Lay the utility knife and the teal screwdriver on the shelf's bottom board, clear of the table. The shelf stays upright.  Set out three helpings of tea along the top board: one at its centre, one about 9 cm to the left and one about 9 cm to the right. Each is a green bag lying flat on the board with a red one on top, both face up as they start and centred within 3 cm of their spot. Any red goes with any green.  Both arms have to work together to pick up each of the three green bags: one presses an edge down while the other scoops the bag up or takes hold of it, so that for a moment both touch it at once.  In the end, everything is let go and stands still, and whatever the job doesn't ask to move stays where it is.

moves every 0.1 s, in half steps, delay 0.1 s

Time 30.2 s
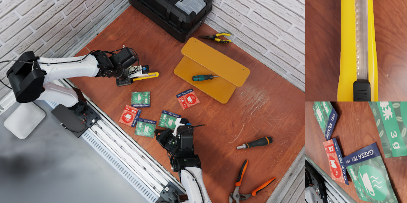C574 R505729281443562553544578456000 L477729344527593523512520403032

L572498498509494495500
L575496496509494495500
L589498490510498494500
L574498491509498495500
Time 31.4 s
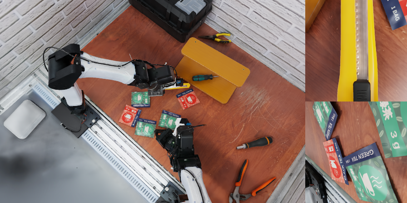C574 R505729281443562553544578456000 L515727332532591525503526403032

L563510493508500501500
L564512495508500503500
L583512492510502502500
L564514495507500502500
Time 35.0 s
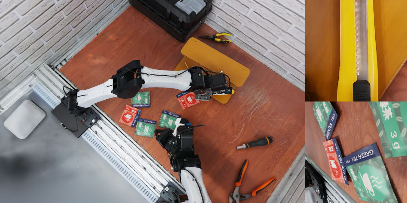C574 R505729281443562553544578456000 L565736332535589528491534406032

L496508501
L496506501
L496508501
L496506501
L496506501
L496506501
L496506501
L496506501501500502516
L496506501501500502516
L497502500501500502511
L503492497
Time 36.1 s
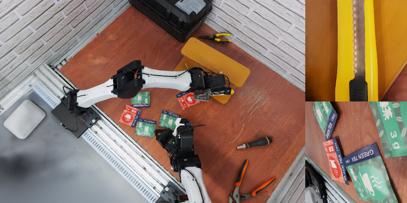C574 R505729281443562553544578456000 L565737332534589530491534407047

L502494496
L502494496
L502494496
L502494496
L492482494
L481470490
L470458486
L462444483
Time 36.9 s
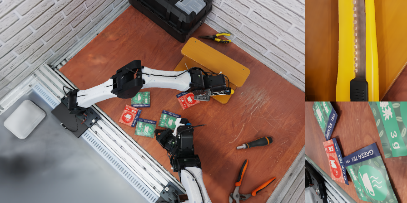C574 R505729281443562553544578456000 L564737332534589530491535407047

L446432478496502495500
L438420477495502488500
L431422472492504481500
L441426471490504469500
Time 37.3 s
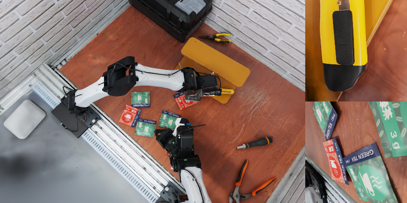C574 R505729281443562553544578456000 L551737331527592529488533406048

L453434470487506464500
L458442473486506459500
L464442473485506458500
L464444473483506456500
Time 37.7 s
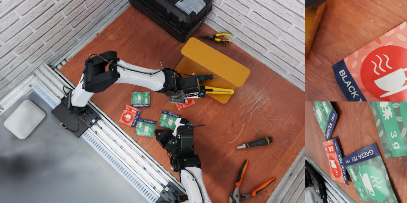C574 R505729281443562553544578456000 L534736326531592523487528405048

L466442476483506456540
L463442479483506456540
L463446479485506458522
L459448474485508458500
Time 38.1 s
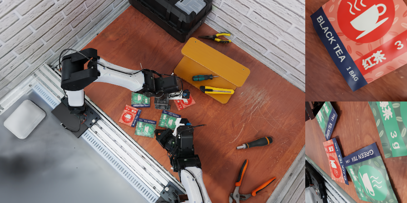C574 R505729281443562553544578456000 L520736323540590516488522403087

L460452471486508459500
L462454472486508459500
L466454463486508459500
L467458455485508461500
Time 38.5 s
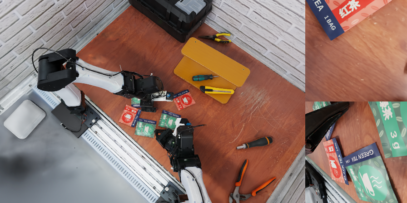C574 R505729281443562553544578456000 L507736319548587509487517402088

L475458453485508461500
L480462440483506462500
L486464428481506463500
L489466423481506463500
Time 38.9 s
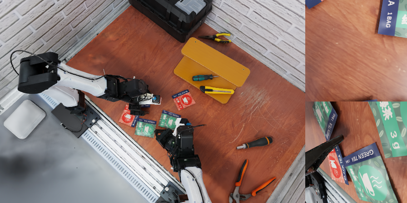C574 R505729281443562553544578456000 L497736313556583503486513402088

L493466421481504463500
L499466425481502466500
L504466431483500467500
L507468444484498469500
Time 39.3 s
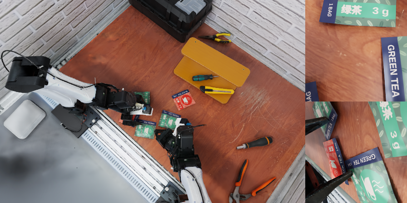C574 R505729281443562553544578456000 L491737301562578494481507402088

L513464465488494474500
L513466473488494476500
L513466473489494478500
L512468471489496478500
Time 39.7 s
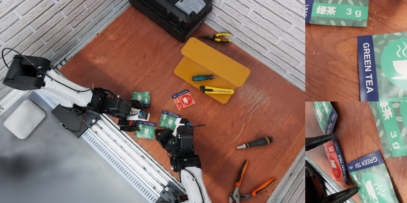C574 R505729281443562553544578456000 L489738295566575491481505402088

L513466473489498478500
L512466477489496478500
L512466477490498479500
L512468477490498479500
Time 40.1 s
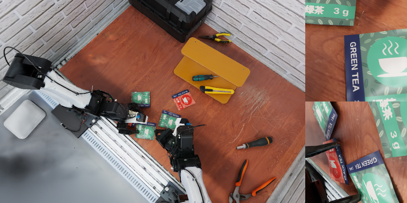C574 R505729281443562553544578456000 L488738292567573489480504402088

L512468477490498479500
L514468483490496479500
L517466486490496482500
L518466490491496484500
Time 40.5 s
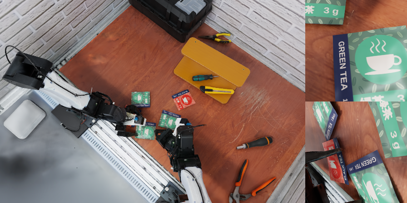C574 R505729281443562553544578456000 L487738290569572489480504402088

L518466490491498484500
L518466490491498484500
L518466490491498484500
L516472491493498485500
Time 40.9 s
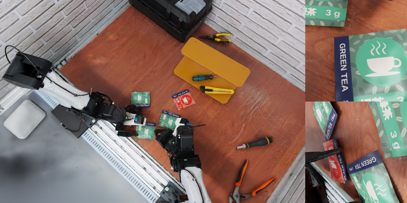C574 R505729281443562553544578456000 L487737290570570488481503402088

L510482494497500490500
L504492499
hold
hold
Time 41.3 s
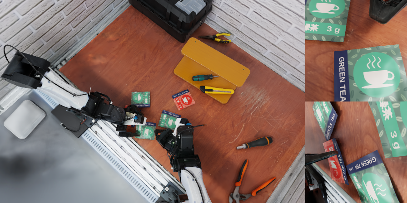C574 R505729281443562553544578456000 L489734289574566487482501402088

hold
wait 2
R491510502 L512502490500496500500
R484520503 L526500481500490500500
R480532504 L532504475500488500500
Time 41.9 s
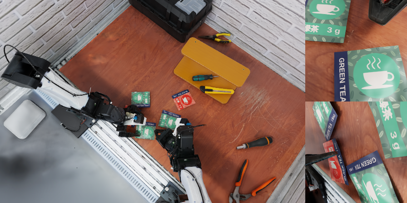C574 R505729281443562553544578456000 L489734289574566487482502402088

R478534505 L540496479497486497500
R484524509 L539490487496486493500
R488512513507502502500 L529498494498490494500
R493506514507502502500 L522502495498494494500
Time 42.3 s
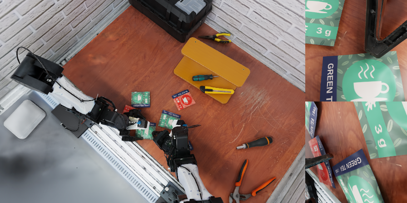C574 R502736281443564551545577454000 L492737285573568491486503401088

R494508511 L517506496496496495500
R495508507 L513504494496496495500
R495510504 L512506495
R494510502 L507512496
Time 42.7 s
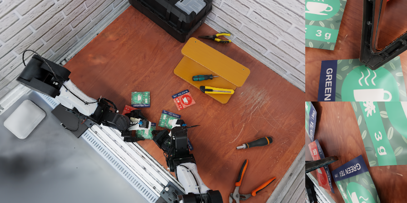C574 R502737282443563553545578455000 L494738285574567492488502401088

R494510502 L504516499
R494506502 L500514500
R494502502 L494514500
R494500502 L493514501
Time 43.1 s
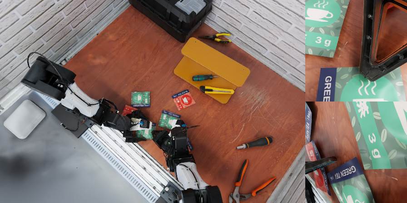C574 R502738282443563553545578456000 L495738285576564492489501401088

R496502501 L493514501502500506500
R496502501 L493514501502500506500
R497502500 L492514499502500506500
L493514501502500506500
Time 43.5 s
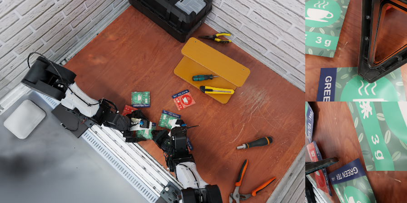C574 R502738282443562553544578456000 L495738285577564492489501401088

L493514501501502507500
L493514501501502507500
L492514499501502507500
L491512502501502507500
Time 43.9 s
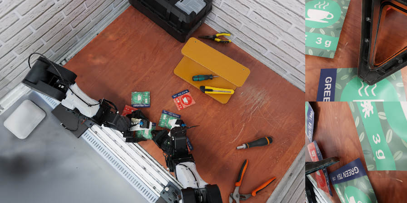C574 R501738282443562553544578456000 L495739285577564493489502401088

L491512502501500507500
L491512502501500507500
L492512499501502507500
L491512502502502506500
L493510501
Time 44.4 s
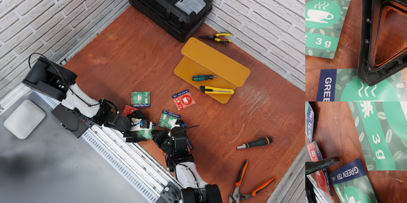C574 R501738282443562553544578456000 L496739285577564493489502401088

L492510499
L492510499
L492510499
L492510499
L493510501
L493510501
L493510501
L492510499
L492510499
L492510499501502504495
L493510501501502504495
L493510501501500504492
L493510501501500504492
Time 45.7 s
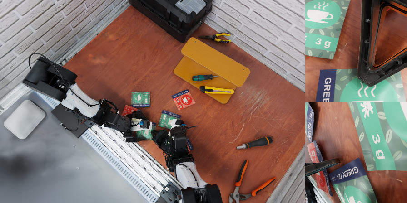C574 R501738282443562553544578456000 L496739285577564493489502401083

L493510501501500504492
L491510502501500504492
L491510502501500504492
L491510502501500504492
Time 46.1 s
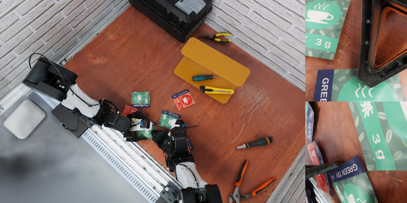C574 R501738282443562553544578456000 L496739285577563493489502401077

L491510502501500504506
L491510502
R500508500 L491510502
R500514500 L491510502
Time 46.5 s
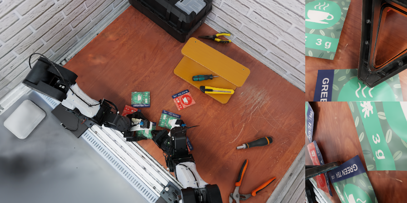C574 R501738282443562553544578456000 L496739285577563493489502401076

R500514500 L491510502
R498510504 L491510502
R500512503 L491510502
R500514500 L491510502
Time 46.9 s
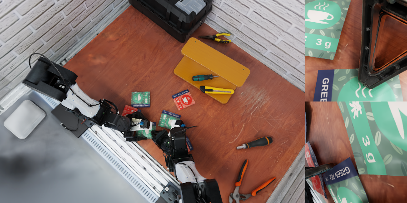C574 R501740282443562553544578456000 L496739285577563493489502401076

R502514496 L491510502
R502514493 L491510502
R502514490494500500500 L491510502
R502514490493500498500 L491510502
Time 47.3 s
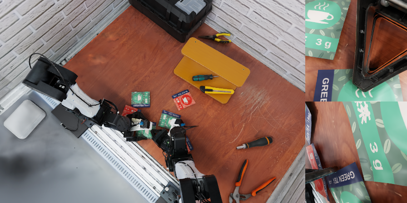C574 R501740283442560555544580459000 L496739285577563493489502401076

R504514489493500498500 L491510502
R504514489493500498500 L491510502
R504514489493500498500 L491510502
R502512490493500498500 L491510502
R502512490493500498500 L491510502
R502512490493500498500 L491508502
R502510490 L491510502
R501510492 L491510502
R501508492 L491510502
R501508492 L491510502
R501508492 L491510502
R501508492 L491510502
R501508492 L491510502
R501508492 L491510502
R501508492 L491510502
R502508493 L491510502
R502508493 L491510502
R505484488 L491510502
R510460484 L491510502
R523438472 L491502502
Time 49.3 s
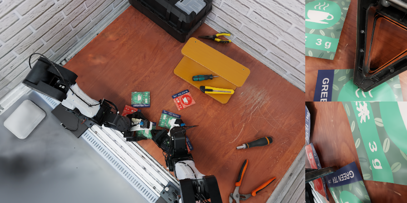C574 R501740282442562553545578457000 L496739285577563493489502401076

R531420478 L493496501
R530410495515500505500 L494494502
R524404503521498506500 L496468501
R521402509524496506500 L498444501
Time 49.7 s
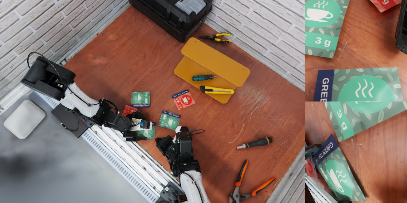C574 R507736272445569547545572447000 L495738285576565493489502401076

R511410525526494506500 L501438502
R501420538531494505500 L513438500498498491500
R495434546531494505500 L527436498495496485500
R495436552534496505500 L536430493495496478500
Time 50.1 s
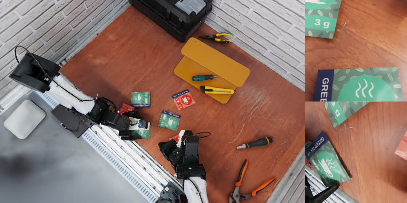C574 R510733268445571543546569444000 L490737285568573493486503401076

R496432559538498507500 L540424492495496475500
R495430562539498506500 L545418491492496472500
R498432562538498504500 L550416491492494470500
R499442557534500503500 L552418490491494468500
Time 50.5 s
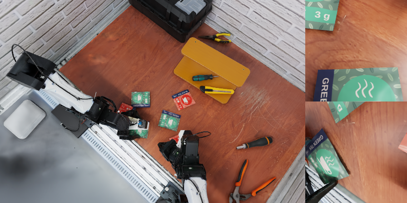C574 R509730268443569544545571446000 L488737286565576493485504401076

R500460543527500501500 L553424488491494468500
R499476527518500500500 L553426491491494468500
R500486518513500500500 L556424489490494467500
R500490513508500501500 L556422489491494465500
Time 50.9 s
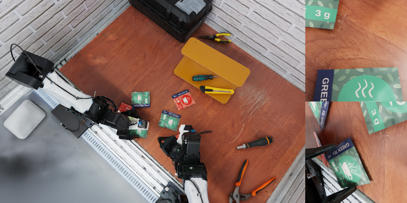C574 R509725273442564550545577454000 L488736286564577493485504401076

R501496507 L552428487491494468500
L542446493493494474500
L529466496494496481500
R500504497 L517480498497498487500
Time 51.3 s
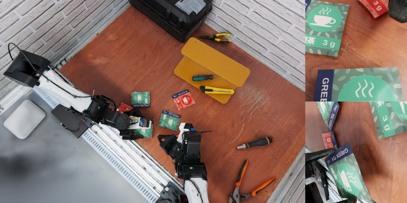C574 R509724275442562553544579457000 L493729285571570493487502401076

R500506497 L510488497498500491500
R500506497 L504494499
R500506497
R500506497 L497504500
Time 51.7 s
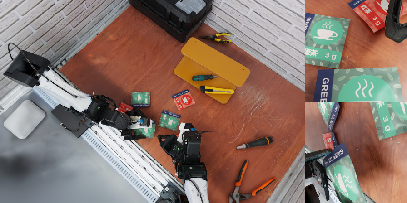C574 R509724275442562553544579457000 L495726284575566492488501401076

R500504497 L494506500
R500504497 L494508500
R500504497 L494508502
R500504497 L496508501
R500504497 L496506501
L496506501
L497504500
L497504500
hold
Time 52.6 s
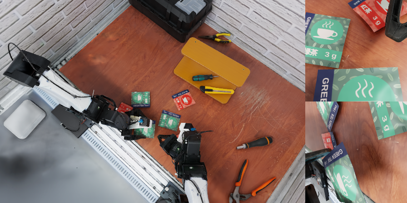C574 R509724275442562553544579457000 L495727284575566492488501401077

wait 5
L517488520500494500500
L535476541500486500500
L537474537500488500500
R507496502502500496540 L547464539499486498500
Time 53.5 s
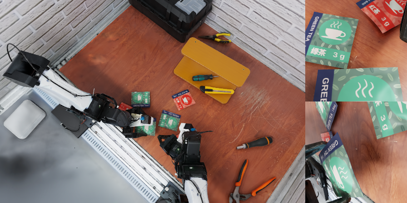C574 R509724275442562552544578457000 L497726288575566495492502400077

R512492505502500490540 L549464542500486500500
R519488510505500485540 L555462555500482503500
R516484513507500486540 L542470540501488502500
R524472522513498481540 L541472539500488503500
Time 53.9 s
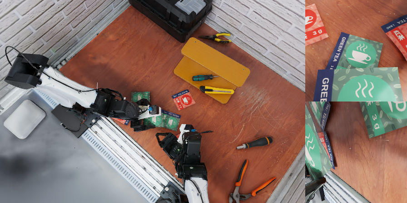C574 R510726274443565551546576455057 L505720296576565502502501400077

R529466528514498477522 L543474544501486504500
R536460530515498471506 L555464558500482503500
R528466523513498475500 L542468543500488500500
R530470522512496474500 L541470541500488500500
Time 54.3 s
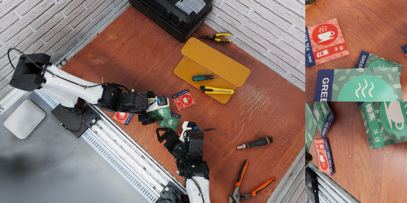C574 R513723276449567553553574458088 L512715303575565509511501401077

R533472519512496474500 L543472544500486503500
R538468526512496471500 L555464558500482503500
R530470522512498477500 L543468544501486502500
R524474519510498478500 L542470546501484502500
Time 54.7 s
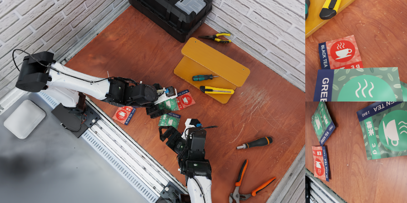C574 R517721278455570555561569462088 L519710310574565515518501402077

R524478516509498479500 L542474549500484503500
R527474519510498478500 L553468565500478503500
R523470520511498482500 L540472553500482503500
R514474517508498488500 L539472551501480502500
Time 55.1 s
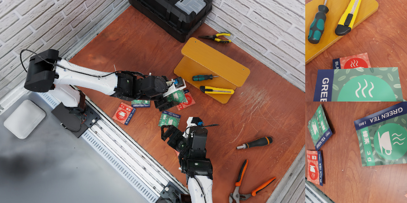C574 R520720279460573556567565464088 L527706317573565520525501403077

R510480512506500492500 L540472555500478503500
R508480512505500493500 L550466568500474503500
R506480513506500495500 L538474557498478501500
R506480513506500495500 L537476555498478501500
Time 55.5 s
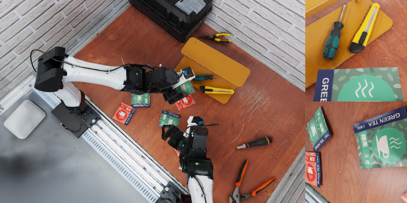C574 R521719279462574556569563464088 L534700325571565526533502405077

R505482512507500496500 L538478557498476504500
R504488507 L552472569500474503500
R501494504 L537478555498478501500
R500494503 L536484554498476501500
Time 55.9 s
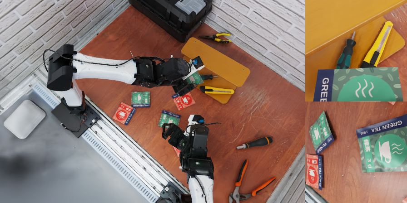C574 R522718281463573557570562466088 L542695332569565532540502409077

R500496503 L543490556498476504500
L559488565500472503500
L563494570500470503500
L562502568498470504500
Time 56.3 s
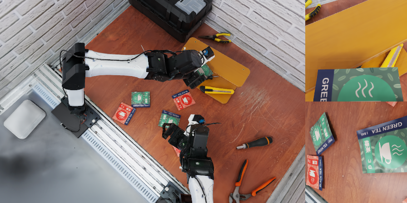C574 R522717281463573558570562466088 L549692338567565537547502412077

L563506564498470504500
L561514561498470504500
L552522558498470504500
L540526550498474507500
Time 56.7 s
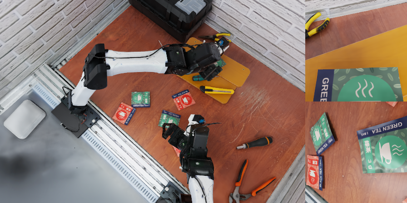C574 R522717281463573558570562466088 L562691346563564544557501418077

L525524542498478507500
L512530535498482507500
L504536529500484506500
L504538526500486506500
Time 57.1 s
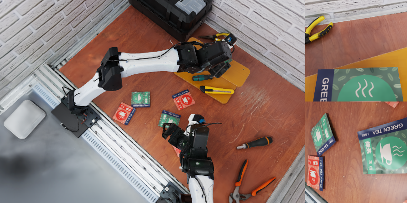C574 R522717281463573558570563466088 L570693351558565548563501422077

L505536525500486503500
L504530523501488502500
L499528520500490500500
L499526520502490499500
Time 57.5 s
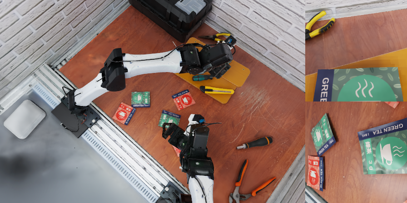C574 R522717281463573558570563466088 L571697352556567550565502424077

L500532518500490500500
L500524518502492499500
L502514517502492496500
L500514518500492497500
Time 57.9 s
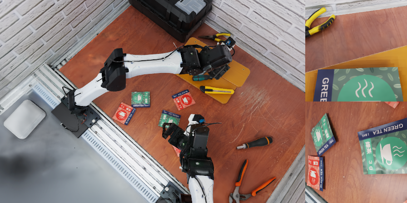C574 R522717281463573558570563466088 L570700352555567550565503424077

L500508518500492497500
L500500518502492496500
L502500517502492496500
L500502516500492497500
